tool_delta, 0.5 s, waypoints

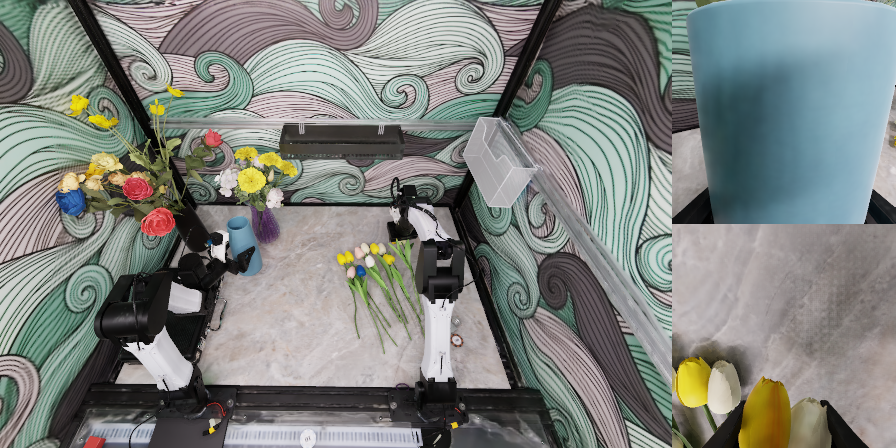R 227 824 645, -4 97 26, 98 -1 17, 49. L -313 749 560, 47 10 87, 88 -4 -47, 86. Camera 886, 0 75 66, 100 0 0

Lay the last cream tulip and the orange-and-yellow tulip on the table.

R487501530500497501523 L503492504502508504484
